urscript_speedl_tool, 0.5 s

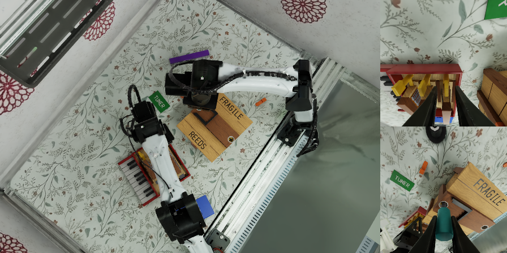R 33 825 233, 1 100 0, 98 -1 -20, 24. L -110 924 116, 1 100 -2, 84 0 54, 32. Camera 985, 0 98 19, 100 0 0

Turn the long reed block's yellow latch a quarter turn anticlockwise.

speedl(in_tool([0.000, 0.000, 0.005, 0.00, 0.01, -0.05]), a=5) # right
rq_move(221) # right
speedl(in_tool([-0.002, -0.001, 0.000, 0.00, 0.00, 0.00]), a=5) # left
rq_move(169) # left
